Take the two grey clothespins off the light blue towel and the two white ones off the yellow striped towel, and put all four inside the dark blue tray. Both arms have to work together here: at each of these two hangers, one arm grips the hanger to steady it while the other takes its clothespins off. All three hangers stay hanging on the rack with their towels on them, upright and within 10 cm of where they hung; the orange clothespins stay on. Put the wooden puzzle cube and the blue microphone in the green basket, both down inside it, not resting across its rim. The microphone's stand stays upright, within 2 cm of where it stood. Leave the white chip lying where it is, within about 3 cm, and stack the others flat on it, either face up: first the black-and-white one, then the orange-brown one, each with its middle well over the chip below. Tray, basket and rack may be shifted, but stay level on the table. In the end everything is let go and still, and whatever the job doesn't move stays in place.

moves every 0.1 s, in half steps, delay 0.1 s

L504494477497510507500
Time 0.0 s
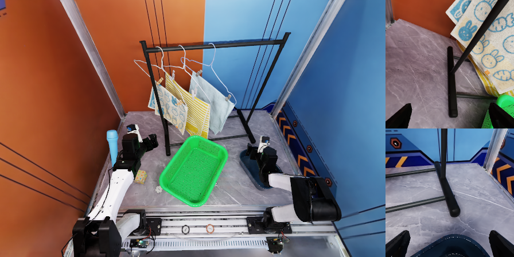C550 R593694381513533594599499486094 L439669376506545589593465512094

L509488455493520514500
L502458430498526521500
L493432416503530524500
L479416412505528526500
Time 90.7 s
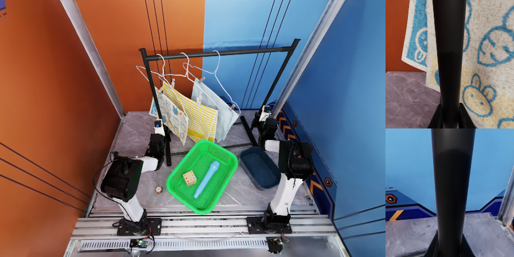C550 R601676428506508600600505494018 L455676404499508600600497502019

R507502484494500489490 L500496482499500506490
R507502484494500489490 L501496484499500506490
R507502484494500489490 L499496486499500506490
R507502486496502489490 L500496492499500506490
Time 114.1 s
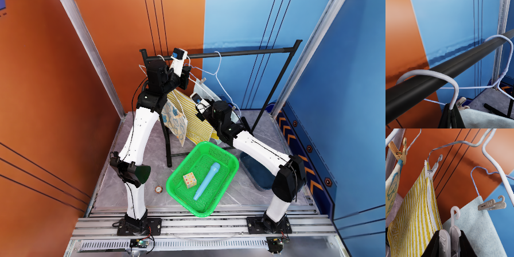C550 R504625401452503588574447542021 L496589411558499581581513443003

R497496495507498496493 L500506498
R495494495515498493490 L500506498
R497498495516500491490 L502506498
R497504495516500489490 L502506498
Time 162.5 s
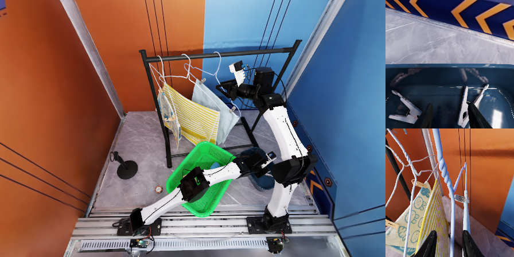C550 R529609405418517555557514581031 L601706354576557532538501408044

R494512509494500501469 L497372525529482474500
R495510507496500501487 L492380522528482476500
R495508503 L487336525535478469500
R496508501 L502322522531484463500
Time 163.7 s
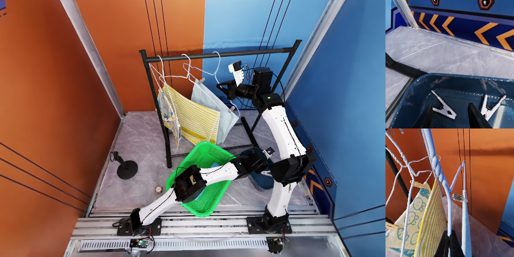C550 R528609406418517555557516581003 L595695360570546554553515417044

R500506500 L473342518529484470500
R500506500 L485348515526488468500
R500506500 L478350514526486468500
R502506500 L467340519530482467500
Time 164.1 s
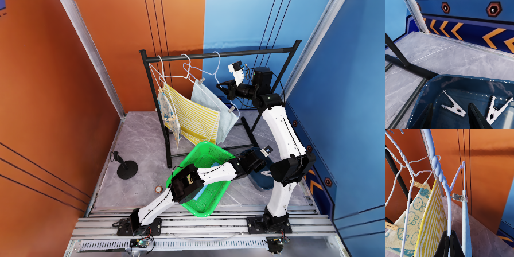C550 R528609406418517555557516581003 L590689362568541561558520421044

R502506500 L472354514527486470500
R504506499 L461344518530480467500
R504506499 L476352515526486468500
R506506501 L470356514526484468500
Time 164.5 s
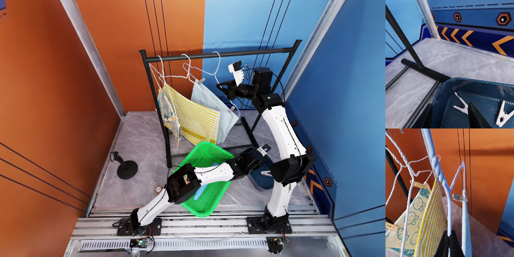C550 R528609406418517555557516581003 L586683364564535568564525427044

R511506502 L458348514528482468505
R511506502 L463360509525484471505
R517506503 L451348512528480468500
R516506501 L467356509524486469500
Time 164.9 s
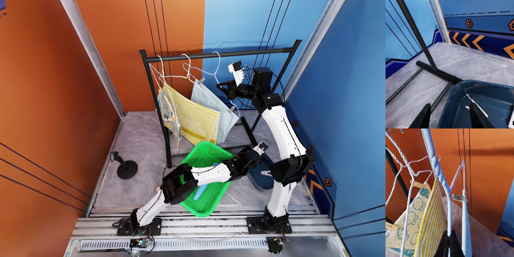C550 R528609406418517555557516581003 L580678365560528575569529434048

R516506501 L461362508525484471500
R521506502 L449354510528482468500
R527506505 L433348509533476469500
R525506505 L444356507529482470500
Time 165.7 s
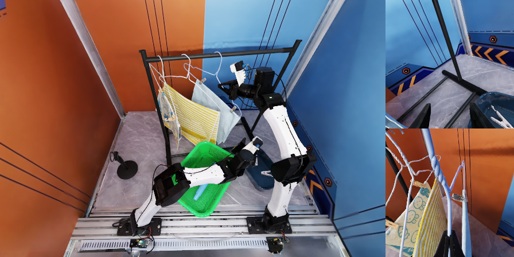C550 R530609406417516554556516581003 L568664367548511587580534451048

R522506506 L436362509526482468500
R519506504 L433364509525482471505
R517506505 L427372510525480471505
R517506505 L427372512523480473500
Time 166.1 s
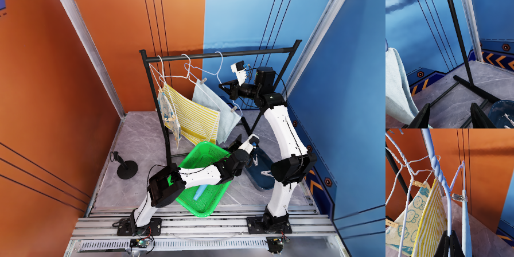C550 R530609406417516554556516581003 L562657368542503591584535460051

R517506505 L433376511523482471500
R515506503 L440384508521484473500
R511506502 L446394505517488474500
R504506501 L451400501516490476500
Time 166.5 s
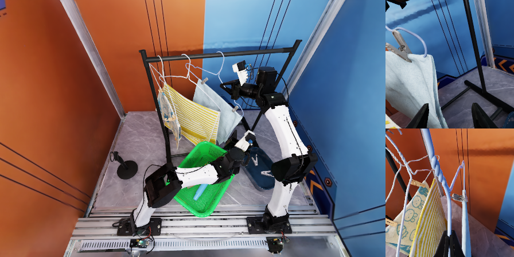C550 R532609406417516554556516581003 L556651370535496594588535468053

R502504500 L453404501516490476500
R502504500 L453404501516490476500
R502504500 L453408501516492476500
R502504500 L453408501514492477500
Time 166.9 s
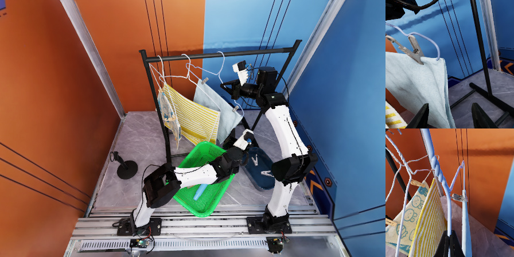C550 R532609406417516554556516581003 L553648370532493595590535473053

L457410500514494477500
L463412499512496477500
L467416498512496477500
L471422498510498478500
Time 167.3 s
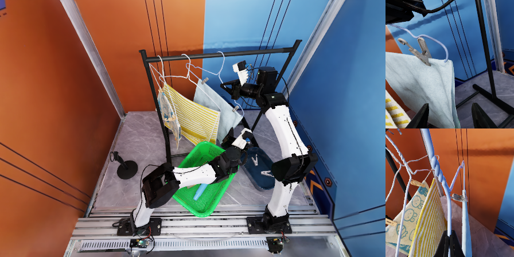C550 R532609406417516554556516581003 L551647371530491595590535475053

L471422498510498480500
L473424497510498480500
L475430499510498480500
L484452499507498486500
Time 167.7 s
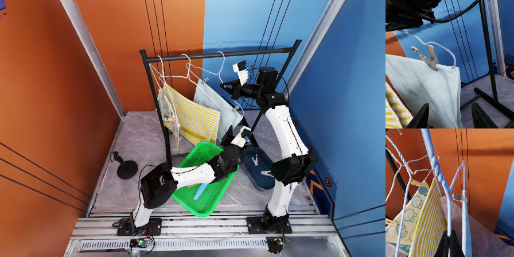C550 R532609407417516554556516581003 L549641370528487595592531477053

L494480499503500493500
hold
L504504501
L504504501
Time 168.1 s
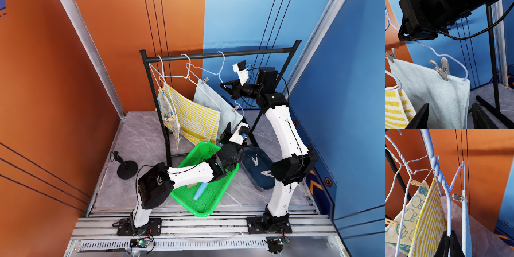C550 R532609407417516554556516581003 L547636370526483595594526478053

L504504501
L504504501
L504504501
L504504501
L504502499
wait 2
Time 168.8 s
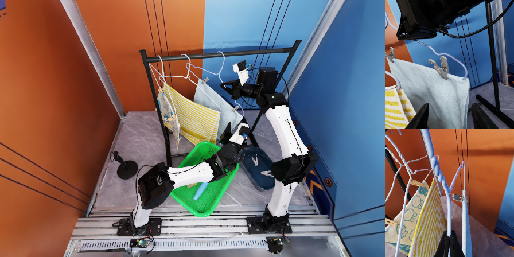C550 R532609407417516554556516581003 L547637370527484595594527478053

hold
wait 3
L502492522502494500495
L503484544504488497495
L505480564505484497492
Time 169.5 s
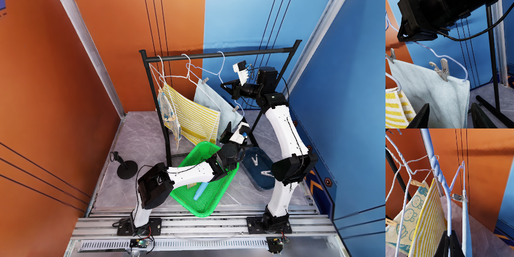C550 R532609407417516554556516581003 L547634371526483595594525479050

L507500574502482502494
L507518566499486506500
L507526554496490509500
L505524544496494511500
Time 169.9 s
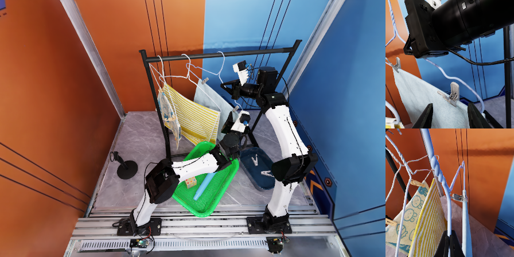C550 R532609407417516554556516581003 L547628381518478596597521486043

L504520540498496509500
L506524531498498509500
L512528528496500509500
L515530526496502509500
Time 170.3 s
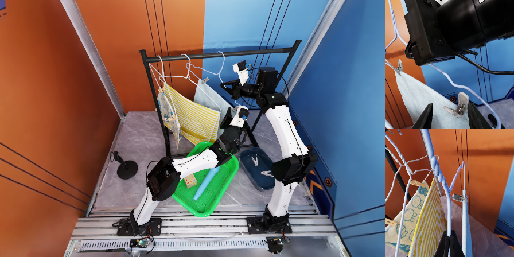C550 R532609407417516554556516581003 L546627386515478596597522489043

L517528525496502509500
L513528526497502507500
L511528526497500505500
L510526529
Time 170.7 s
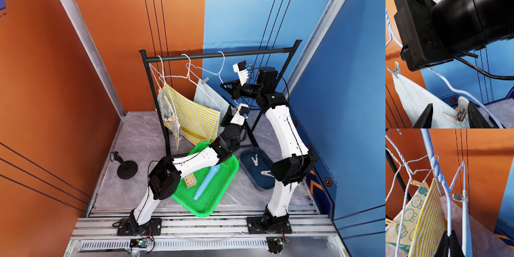C550 R532609407418516554556516581003 L547626389516478596597523489043

L507528527
L504528522497498505500
R498502498 L502528518
R497502496 L502528518
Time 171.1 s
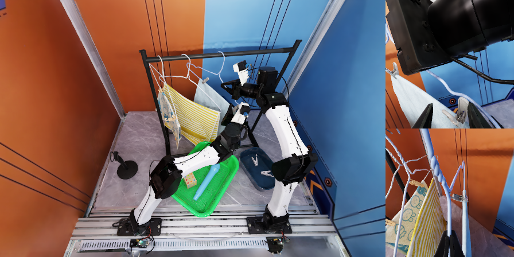C550 R533609407418516555557515581003 L548626390517479596597523488043

R497502496 L502528518
R497502496 L502528518
R497502496 L501528516
R497502496 L501526514
R497500496 L501516506
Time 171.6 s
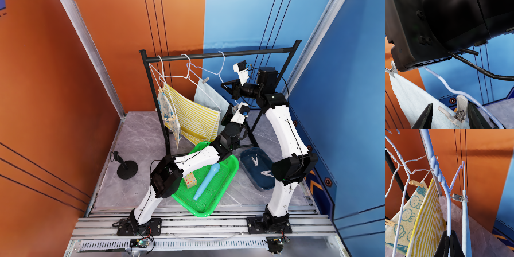C550 R533609407418516555557514581003 L548628392517479596596524489043

R497502496 L500504498
R497500496 L501502496
R497500496 L499502496
L499502496
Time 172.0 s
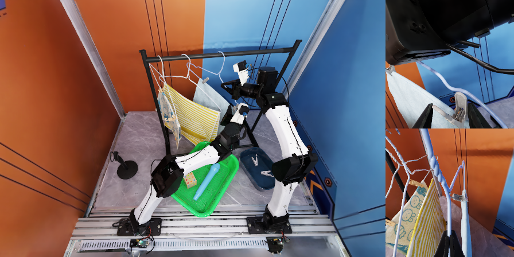C550 R533610407418516555557515581003 L548629393517480596596524489043

L499502496
L501502496
L501502496
L501502496
L501502496
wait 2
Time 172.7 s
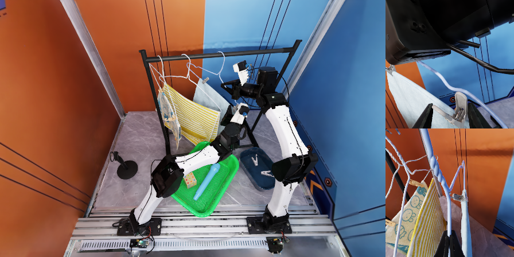C550 R533609407418516555557515581003 L548629392516480597596524489043

hold
hold
hold
L496500501500498488500
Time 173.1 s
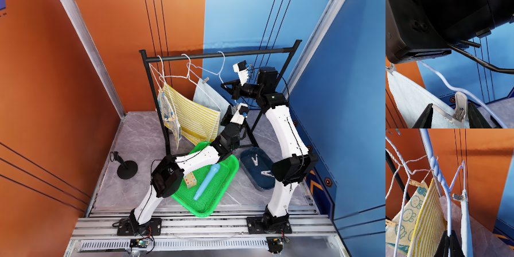C550 R533609407418516555557515581003 L548629392516479597597524489043

L492498502499494474500
L490498502501492463500
L490498502502492459500
L493496505504492456500
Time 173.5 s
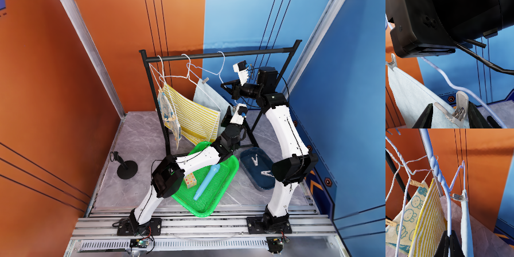C550 R533609407418517555557516581003 L547630392513479597598515490043

L493494505504490456500
L491494508503490455500
L489492508503490455500
L487492509505490454495
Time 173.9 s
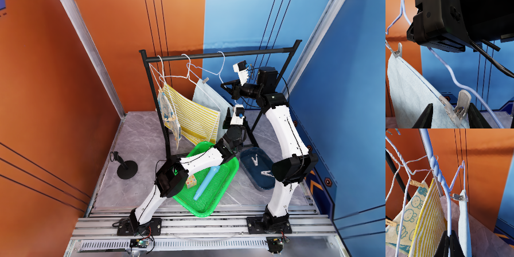C550 R533609407418517555557516581003 L547631391505477597600498495043

L485490507505490454495
L483490507505490452500
L481488508505488452500
L481488508505488452500
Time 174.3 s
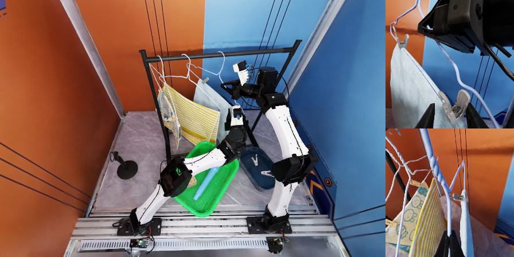C550 R533609406418517555557516581003 L547631391497477597598480498038

L481488508505488452500
L483490507505490452500
L487490505507492452500
L487488507507492452495
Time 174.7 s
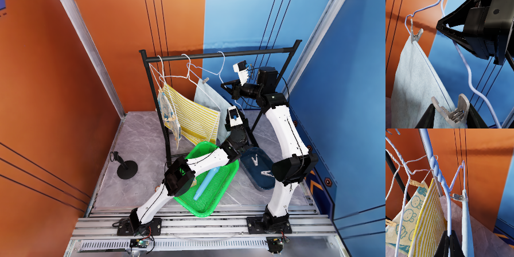C550 R533609407418517555557516580003 L546632392487478597592462504038

L487488507507492454500
L487488507506492456500
L487488507506492460500
L491490506504496471500
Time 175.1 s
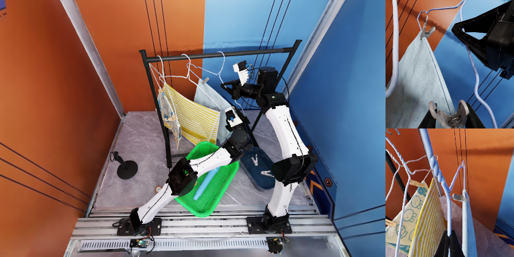C550 R533609406418517555557516580003 L545631392479480596582443506034

L495494507505498483500
R499502504 L499498506502500491493
R499502504 L499496506503500495493
L499498506501500496486
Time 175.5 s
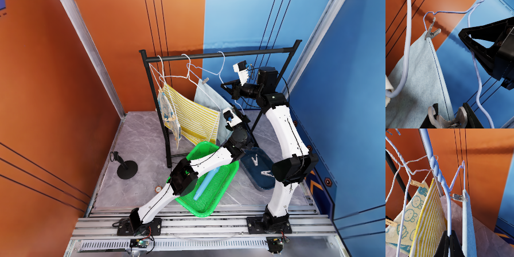C550 R533609406418517555557517580003 L544630392476480595577436507029

R499502504 L499498506502500498486
R499502504 L499498506502500500486
R501502504 L501502506500500502488
L501500504500500502493
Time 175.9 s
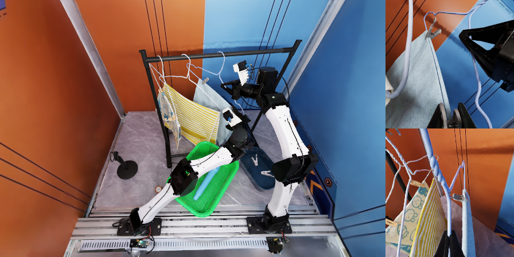C550 R533609406418517555557517580003 L544630392475480595575434506020

L501502504500500502493
L495494495500500502493
L489486486
L486480478
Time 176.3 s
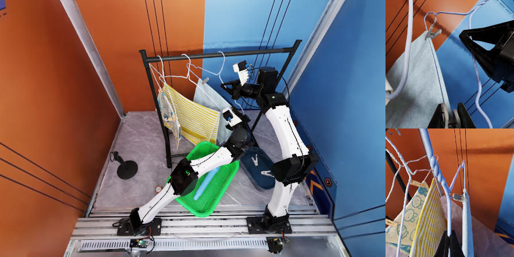C550 R533609406418517555557517580003 L544630392475480595575434506019

L480472471498498502490
L477466466
R501502504 L474460462
R501502504 L475462466
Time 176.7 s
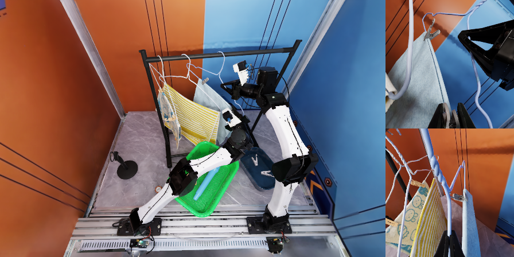C550 R532609406418517554557517581003 L544630391477479595577436505019

R501502504 L476462470
R501500504 L478466474499496494490
R501500504 L479466476499496494490
R501500506 L477466476499496494490
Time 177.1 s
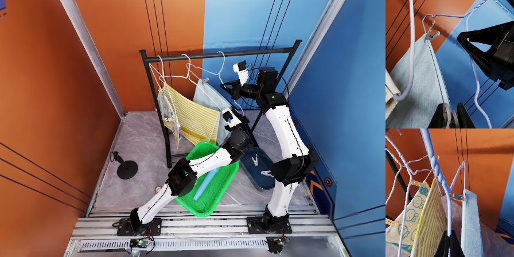C550 R532609406418517554556517581003 L543629390477479595578438506019

R501500504 L477466478499496494490
R501500506 L480466480500498492490
R503500505 L482468483500498492490
R503500505 L493482493
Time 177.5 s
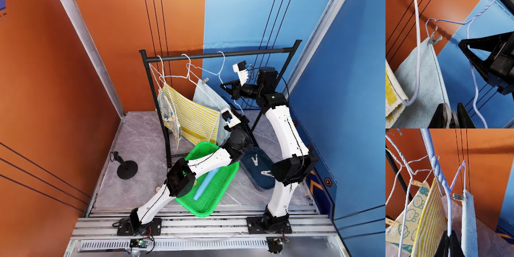C550 R532609406418517554556517581003 L541626388474481595577436508018

R503500505 L504496501
R501500504 L511508504
R501500504 L511508504
R501500504 L511508504
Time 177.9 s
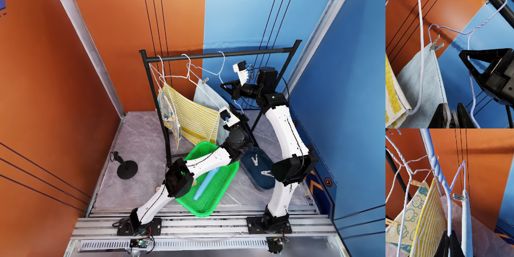C550 R532609406418517554557517581003 L539624387473482594575434509018

R501500504 L511508504
R501500504 L511508504
R501500504 L511508504
L511510504
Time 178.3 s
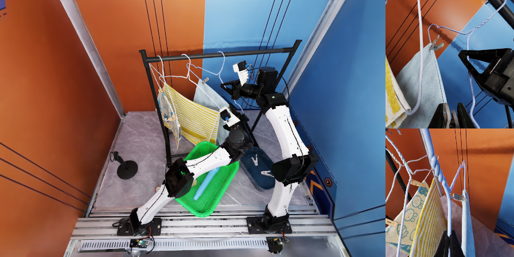C550 R532609406418517554557516581003 L539624387473481594575434508018

R501500504 L509510502
R501500504 L507510503
L505510503
L505510503
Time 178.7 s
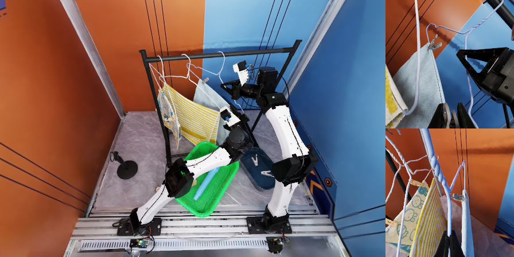C550 R532609406418517555557516581003 L540623387474480595575435507018

L505510503
L504508501
L502506502
hold
